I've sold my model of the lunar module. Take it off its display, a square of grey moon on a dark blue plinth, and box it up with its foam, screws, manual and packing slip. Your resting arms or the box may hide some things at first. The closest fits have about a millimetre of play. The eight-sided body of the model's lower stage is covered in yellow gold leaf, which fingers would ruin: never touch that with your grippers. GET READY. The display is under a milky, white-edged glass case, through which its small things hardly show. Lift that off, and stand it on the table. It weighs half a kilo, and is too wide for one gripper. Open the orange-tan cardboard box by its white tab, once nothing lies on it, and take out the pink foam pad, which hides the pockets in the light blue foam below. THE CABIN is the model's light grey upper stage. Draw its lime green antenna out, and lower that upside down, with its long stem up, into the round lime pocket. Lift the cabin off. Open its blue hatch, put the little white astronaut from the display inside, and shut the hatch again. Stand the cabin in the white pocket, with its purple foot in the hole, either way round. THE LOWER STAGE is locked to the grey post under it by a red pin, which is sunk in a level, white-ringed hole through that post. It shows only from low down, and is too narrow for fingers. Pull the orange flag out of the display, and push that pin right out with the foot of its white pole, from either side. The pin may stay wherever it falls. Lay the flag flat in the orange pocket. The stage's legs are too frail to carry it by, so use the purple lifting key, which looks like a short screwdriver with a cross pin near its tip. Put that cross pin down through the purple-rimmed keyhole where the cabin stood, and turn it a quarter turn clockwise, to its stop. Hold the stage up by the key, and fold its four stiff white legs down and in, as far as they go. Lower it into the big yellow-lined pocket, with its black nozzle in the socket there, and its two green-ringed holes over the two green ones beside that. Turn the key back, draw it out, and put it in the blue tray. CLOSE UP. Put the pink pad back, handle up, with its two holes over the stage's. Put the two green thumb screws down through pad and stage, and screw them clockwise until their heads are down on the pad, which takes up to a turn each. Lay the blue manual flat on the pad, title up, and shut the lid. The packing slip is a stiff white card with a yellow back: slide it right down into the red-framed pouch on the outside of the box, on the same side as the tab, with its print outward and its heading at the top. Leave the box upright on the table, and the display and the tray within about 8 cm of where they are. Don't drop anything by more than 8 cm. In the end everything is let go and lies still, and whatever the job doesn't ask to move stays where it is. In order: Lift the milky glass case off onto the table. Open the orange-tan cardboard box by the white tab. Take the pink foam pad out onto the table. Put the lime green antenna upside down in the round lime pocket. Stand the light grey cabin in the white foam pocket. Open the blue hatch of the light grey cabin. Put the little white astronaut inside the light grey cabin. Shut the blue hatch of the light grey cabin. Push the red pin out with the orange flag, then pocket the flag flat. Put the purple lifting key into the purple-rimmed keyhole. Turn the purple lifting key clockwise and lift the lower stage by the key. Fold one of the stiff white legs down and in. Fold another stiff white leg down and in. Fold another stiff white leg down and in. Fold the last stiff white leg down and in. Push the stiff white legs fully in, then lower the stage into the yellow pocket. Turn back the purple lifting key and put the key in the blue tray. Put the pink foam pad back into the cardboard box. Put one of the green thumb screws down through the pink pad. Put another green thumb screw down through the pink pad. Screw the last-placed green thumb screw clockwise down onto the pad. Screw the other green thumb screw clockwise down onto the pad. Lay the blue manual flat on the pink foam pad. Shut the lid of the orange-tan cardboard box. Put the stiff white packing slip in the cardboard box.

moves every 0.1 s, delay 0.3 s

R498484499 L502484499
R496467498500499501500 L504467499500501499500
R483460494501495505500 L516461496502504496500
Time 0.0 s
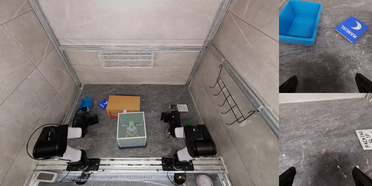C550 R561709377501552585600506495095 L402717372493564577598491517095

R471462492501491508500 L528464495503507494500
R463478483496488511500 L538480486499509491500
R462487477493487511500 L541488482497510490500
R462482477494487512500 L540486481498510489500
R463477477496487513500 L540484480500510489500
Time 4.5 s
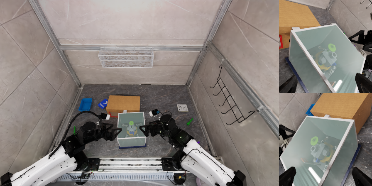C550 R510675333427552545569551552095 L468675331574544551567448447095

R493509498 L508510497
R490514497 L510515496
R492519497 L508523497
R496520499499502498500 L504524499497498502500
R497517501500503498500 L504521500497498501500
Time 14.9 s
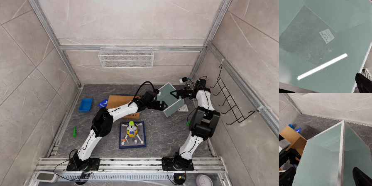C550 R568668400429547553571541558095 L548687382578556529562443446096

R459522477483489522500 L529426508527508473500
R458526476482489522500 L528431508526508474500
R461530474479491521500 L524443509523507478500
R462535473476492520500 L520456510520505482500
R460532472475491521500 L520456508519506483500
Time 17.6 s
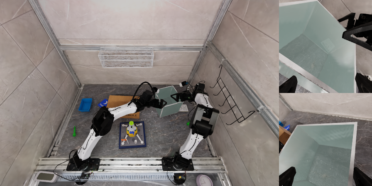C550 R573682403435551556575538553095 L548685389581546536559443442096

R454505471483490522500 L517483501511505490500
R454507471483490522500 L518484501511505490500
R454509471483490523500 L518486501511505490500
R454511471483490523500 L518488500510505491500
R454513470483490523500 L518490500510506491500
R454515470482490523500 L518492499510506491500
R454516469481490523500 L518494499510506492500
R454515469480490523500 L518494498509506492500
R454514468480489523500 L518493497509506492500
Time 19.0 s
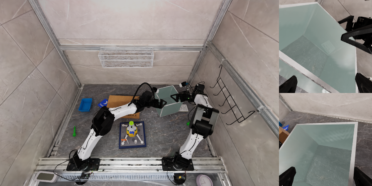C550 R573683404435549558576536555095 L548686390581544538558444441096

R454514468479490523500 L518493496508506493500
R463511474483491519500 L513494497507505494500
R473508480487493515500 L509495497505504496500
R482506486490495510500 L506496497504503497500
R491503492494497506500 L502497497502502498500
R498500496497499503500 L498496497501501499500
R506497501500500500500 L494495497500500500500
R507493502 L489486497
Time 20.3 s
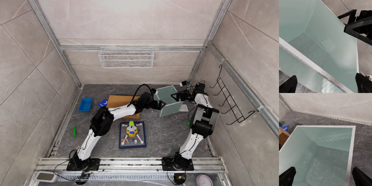C550 R574680405435549558576534556095 L546687387581544537558443442096

R501503494496499503500 L492483505
R501502496496499503500 L492487506
R501502496497499503500 L492487506
R501501497497499503500 L493487506
R501500497498500503500 L494487505
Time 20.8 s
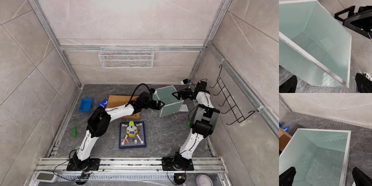C550 R576677406436550558576533556095 L544684385582544537557443441096

R500499498 L497489502
R499498499 L499493500
R498497500 L500498500
R498498500
R499498500 L501502500
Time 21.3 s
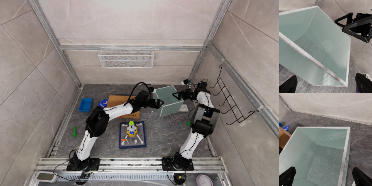C550 R577678405435551557576536554095 L542681387582543538557443441096

hold
hold
hold
hold
R499489498500500499500 L496490498499500501500
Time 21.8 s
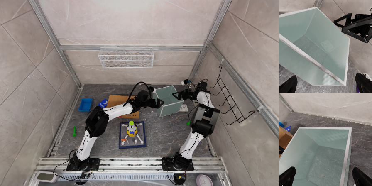C550 R576678405434550556575537555095 L541680387582543538557444440096

R497479495 L491478496
R490478482501498496460 L478477492498496506500
R483481469501497493460 L468476490498492509500
R474486452502495489464 L453487487497487515460
R470492442502494486484 L441504486495483520460
R466500438503492484492 L433521484493481525474
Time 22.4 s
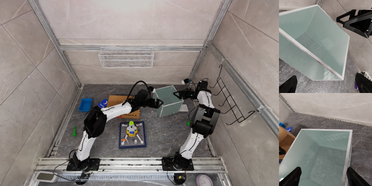C550 R575675403434550556575537555066 L539677384580547537559444442096

R467506437503491483500 L428528483492479528494
R468510438504490482500 L426525481493478529500
R468510439505489482500 L423519479495478529500
R469510446505489483500 L423515477496478528500
R472510452506489485500 L423515476496478527500
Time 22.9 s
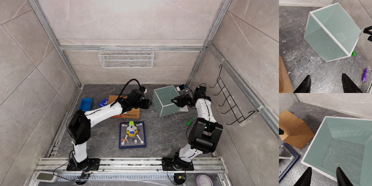C550 R563671381436556552573526563041 L517675378560565547579457456050

R477511461505491487500 L431521478495480525500
R482513466504492489500 L437527481495482523500
R486512472503493491500 L448531486494484520500
R488512475502494492500 L455530489495486517500
R493511483501496493500 L464525493496487513500
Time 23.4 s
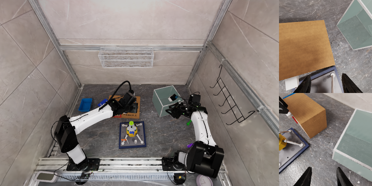C550 R550672362437561549566509574041 L491678371528580553596481477050

R497510488500498494500 L468522493497489511500
R501509493500499495500 L476513497499491508500
R501509494499500496500 L482507499500493506500
R501508494499500496500 L486503501501494504500
R501508494499500496500 L488502501501495504500
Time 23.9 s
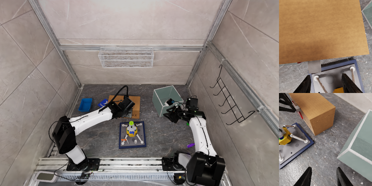C550 R546673356437562547562503579041 L480688366510586549599495488050

R501506495500500497500 L488502500501495504500
R500504497 L489502500501495504500
R500502499 L490503500500496503500
L493502500500497502500
L496501500
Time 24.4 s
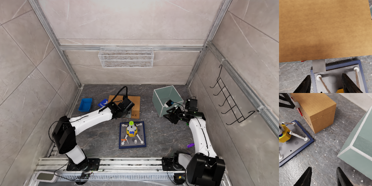C550 R546675354439564547562502579041 L478689366507586550600498491050

hold
hold
hold
hold
L501504502500500500495
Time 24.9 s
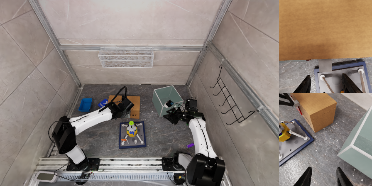C550 R546676354439565546562501579041 L475689366503586550600500495050

L501508505500500500495
L501510507500500500493
L502511509501500499495
L504512509
L504513509500501500495
L505514510
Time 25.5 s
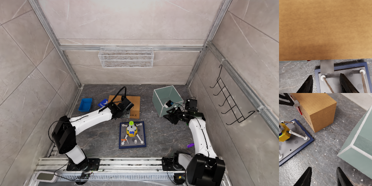C550 R546676354439564547562501579041 L474690367502586550600500496043

L505516510
L505515508
L505513505
L506511503
L505511503
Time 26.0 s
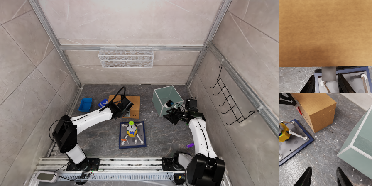C550 R546676354439564547562501579041 L474692369502586552600499497037

L505511502
L504509501
L503505500
L502502500
L502501500
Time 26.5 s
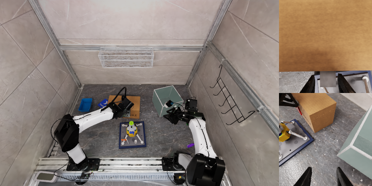C550 R546676354439564547562501579041 L475694370502586551600500496037

hold
hold
hold
hold
hold
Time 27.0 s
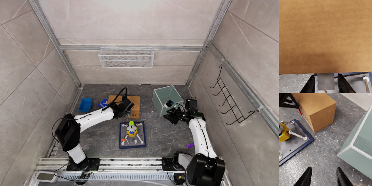C550 R546676354439564547562501579041 L475695370503586551600500495037

L500500500500499500495
L500500500500499500495
L500500500500499500494
L500499500500499500494
L500498500501499500494
L500499500501499500494
L500499500501499500494
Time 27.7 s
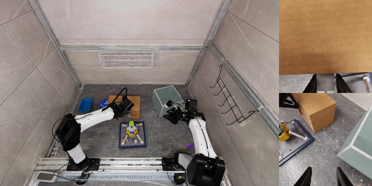C550 R546676354439564547562501579041 L475695370503586550600500495029

L501499500500500499494
L501499500500500499495
L501499500500500499495
L501499500500500499507
hold
